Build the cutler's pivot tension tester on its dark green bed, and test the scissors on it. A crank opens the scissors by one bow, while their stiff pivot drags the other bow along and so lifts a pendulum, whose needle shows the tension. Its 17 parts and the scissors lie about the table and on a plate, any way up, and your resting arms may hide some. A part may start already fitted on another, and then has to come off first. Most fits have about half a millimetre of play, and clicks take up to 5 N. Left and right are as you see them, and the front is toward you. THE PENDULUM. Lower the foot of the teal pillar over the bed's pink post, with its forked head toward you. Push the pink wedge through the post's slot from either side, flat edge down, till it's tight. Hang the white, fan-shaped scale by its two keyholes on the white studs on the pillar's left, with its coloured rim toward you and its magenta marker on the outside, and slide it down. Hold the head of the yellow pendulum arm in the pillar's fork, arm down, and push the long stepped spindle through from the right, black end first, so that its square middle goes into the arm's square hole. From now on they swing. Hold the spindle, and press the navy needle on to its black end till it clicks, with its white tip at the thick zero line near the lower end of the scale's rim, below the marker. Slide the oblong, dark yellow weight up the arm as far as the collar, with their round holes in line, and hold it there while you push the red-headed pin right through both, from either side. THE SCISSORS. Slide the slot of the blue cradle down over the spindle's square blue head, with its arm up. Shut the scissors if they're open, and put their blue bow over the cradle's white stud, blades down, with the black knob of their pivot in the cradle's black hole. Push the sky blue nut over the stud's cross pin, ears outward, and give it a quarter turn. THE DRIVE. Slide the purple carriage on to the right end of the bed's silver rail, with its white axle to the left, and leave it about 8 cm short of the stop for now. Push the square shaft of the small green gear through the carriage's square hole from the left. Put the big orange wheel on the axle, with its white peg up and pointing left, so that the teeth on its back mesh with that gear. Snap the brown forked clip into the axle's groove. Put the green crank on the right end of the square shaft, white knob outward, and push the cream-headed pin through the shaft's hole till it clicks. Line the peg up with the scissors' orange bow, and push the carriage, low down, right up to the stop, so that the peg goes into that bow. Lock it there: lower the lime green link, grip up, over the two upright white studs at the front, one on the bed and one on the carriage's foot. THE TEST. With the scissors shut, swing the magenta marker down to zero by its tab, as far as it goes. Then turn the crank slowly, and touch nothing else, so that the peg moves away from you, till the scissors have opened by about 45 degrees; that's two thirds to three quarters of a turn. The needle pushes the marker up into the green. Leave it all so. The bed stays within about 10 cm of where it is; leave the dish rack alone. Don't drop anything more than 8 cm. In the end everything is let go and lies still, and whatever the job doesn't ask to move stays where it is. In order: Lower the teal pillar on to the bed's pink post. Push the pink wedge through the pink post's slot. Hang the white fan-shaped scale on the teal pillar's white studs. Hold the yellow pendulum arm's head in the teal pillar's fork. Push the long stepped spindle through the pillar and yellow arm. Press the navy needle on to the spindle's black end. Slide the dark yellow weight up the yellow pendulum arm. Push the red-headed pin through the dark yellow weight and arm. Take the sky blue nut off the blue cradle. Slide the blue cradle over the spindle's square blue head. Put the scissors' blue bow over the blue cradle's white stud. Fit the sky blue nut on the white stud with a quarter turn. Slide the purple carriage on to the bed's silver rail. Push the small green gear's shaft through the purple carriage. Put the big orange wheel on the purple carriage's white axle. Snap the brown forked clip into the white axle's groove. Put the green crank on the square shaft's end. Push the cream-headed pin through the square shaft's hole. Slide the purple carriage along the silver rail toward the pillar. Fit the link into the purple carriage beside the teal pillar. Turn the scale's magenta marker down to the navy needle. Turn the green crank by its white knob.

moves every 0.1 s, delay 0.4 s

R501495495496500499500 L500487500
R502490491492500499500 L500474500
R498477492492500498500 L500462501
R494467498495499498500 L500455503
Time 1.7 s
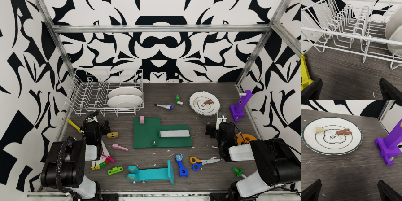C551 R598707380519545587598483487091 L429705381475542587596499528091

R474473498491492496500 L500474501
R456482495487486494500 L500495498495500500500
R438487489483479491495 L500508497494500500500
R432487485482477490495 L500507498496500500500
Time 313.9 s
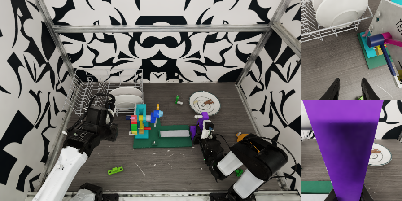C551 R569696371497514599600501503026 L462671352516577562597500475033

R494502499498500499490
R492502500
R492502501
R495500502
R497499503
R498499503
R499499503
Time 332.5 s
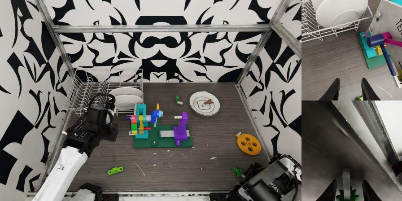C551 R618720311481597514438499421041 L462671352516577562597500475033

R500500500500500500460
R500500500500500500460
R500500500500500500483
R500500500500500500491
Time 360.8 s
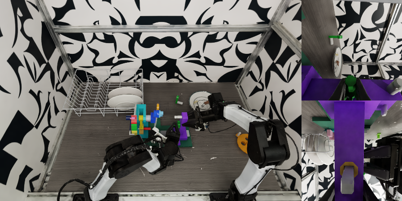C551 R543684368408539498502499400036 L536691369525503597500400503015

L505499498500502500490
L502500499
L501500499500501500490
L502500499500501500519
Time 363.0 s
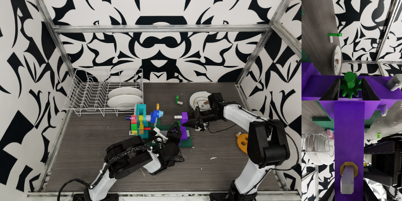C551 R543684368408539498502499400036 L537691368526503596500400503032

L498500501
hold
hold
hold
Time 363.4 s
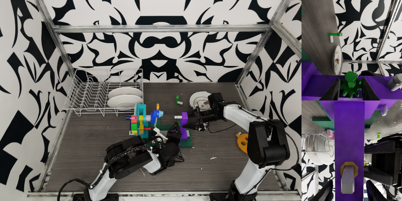C551 R543684368408539498502499400053 L537691368527503596500400503032

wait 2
R512496494499498500500 L495500490
R523492489498497500500 L492500479500498500500
R532491492502496498500 L488499472500497500500
R538494496505496497500 L489491468501497498500
R537504497514492492500 L491484480502496496500
R536514496522488487500 L492480492502496494500
R541520494531483481500 L495482500502496494500
R546522495537479478500 L496485501501497495500
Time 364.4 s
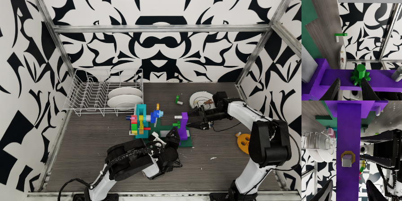C551 R551679368409540498504504400053 L535696360527506596505400505032

R553522496540474475495 L496486501501498496500
R556519496542470473495 L497487501501498496500
R558516496541466471500 L498489500501499497500
R559515495539464470500 L499494500
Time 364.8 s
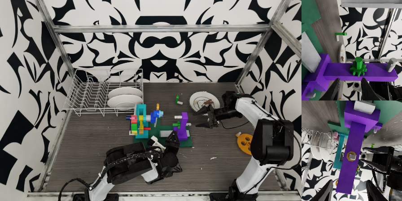C551 R560682368414551500514525404053 L534694358525505597504400504032

R560513495536461469500
R561512495533459469500
R562512496529456468500
R563512495526454468500
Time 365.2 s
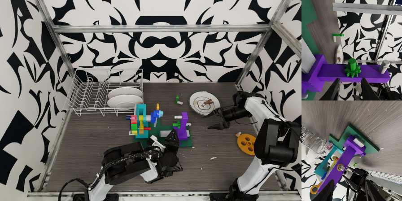C551 R578688368430572506549553431049 L533691358524503597500400503032

R563512495522452468495
R564513495518451468495
R565512496513449468500
R566513498510448468500
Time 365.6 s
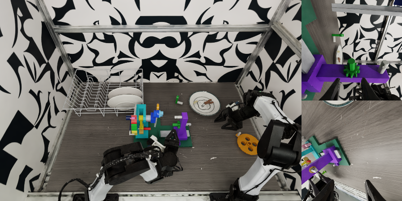C551 R593691368448585508579551467049 L533691358524503597500400503032

R568514499505447469500
R568517498499447469500
R568519498494447471495
R568517497490447472495
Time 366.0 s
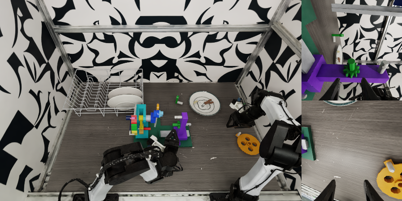C551 R611694367472596508595526515045 L533691358524503597500400503032

R566516497486450475500
R564514496483453477500
R552514497484464482500
R541514497486473487500
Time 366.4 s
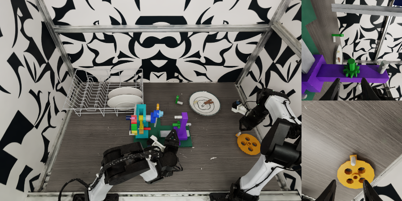C551 R631698367501600502577498564041 L533691358524503597500400503032

R527511497489484492500
R518508497492490495500
R512505497494495497500
R509505496496497498500
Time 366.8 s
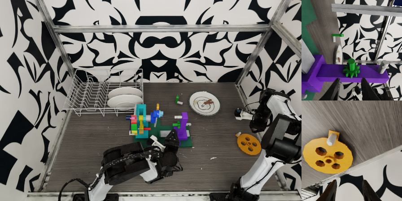C551 R645701367519598495547495588041 L533691358524503597500400503032

R508506496496499499500
R508506495496499499500
R506506496496500499500
R504504497
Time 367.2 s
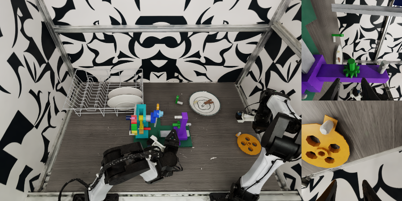C551 R647701368523597493540497592041 L533691358524503597500400503032

R501501498
hold
hold
hold
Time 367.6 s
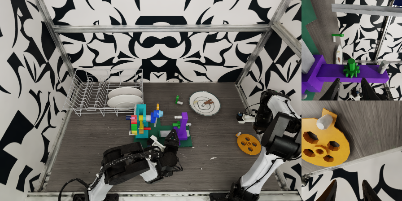C551 R649703367524597491539499592041 L533691358524503597500400503032

hold
R494498498503516501500
R488496498507532502500
R483495500511545502500
R479495501513552503500
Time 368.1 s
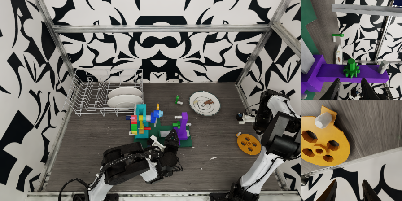C551 R650703367524596490539500592041 L533691358524503597500400503032

R476496503515555503500
R475495504516556503500
R475494506516552502500
R474494505515548502500
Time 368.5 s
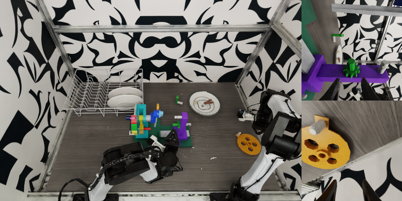C551 R648702366522597488562495578041 L533691358524503597500400503032

R475494504515545502500
R477495505515543502500
R479496506515541502500
R481496508515540501500
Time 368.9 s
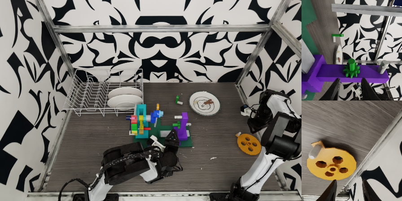C551 R644703366516598490592489537041 L533691358524503597500400503032

R481496509515540501500
R482496509515540501500
R482496509515539501500
R482496509515539501500
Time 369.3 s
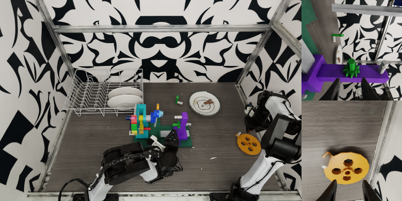C551 R638703365512599493599488496041 L533691358524503597500400503032

R482496509515538501500
R483496509515538501500
R484496507514532500500
R484495506512527500500
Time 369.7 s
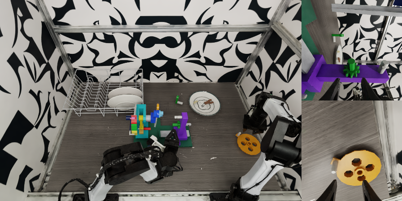C551 R634703365510599497591489460041 L533691358524503597500400503033

R488495507510518500500
R492494508509511500500
R495495507507506500500
R495495506506503500500
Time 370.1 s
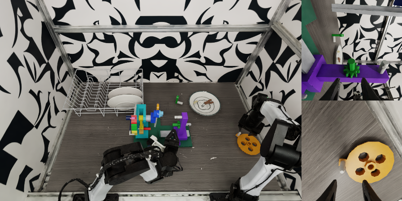C551 R630704364510599502573494432041 L533691358524503597500400503033

R495495506506502500500
R495495506506501500500
R496495505505500500500
R498497504503500500500
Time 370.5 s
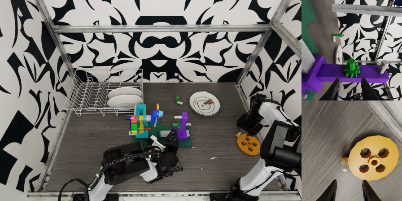C551 R628704364510599503565496424041 L533691358524503597500400503033

R499499502
hold
hold
hold
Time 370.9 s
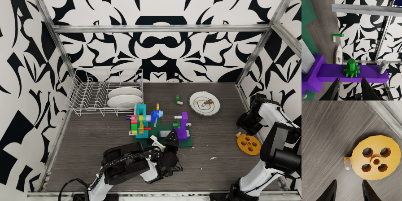C551 R627703365510599508564499423041 L533691358524503597500400503033

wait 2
R500504501
R500507503501499500500
R500507503
R501506503
R502508505
R503512506501499499500
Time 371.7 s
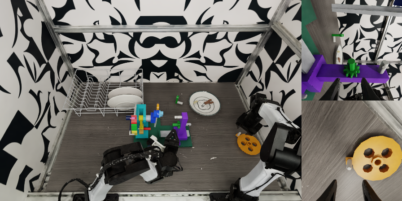C551 R627703366510599509564500423041 L533691358524503597500400503033

R503516504
R502520503
R503521503
R503523504
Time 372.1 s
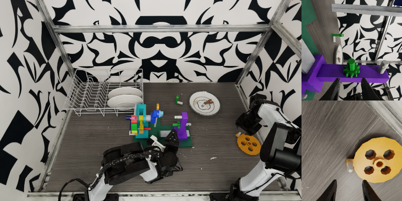C551 R627704367511599510564501423041 L533691358524503597500400503033

R504523504
R504523503
R503523501498499500500
R503524499497499501500
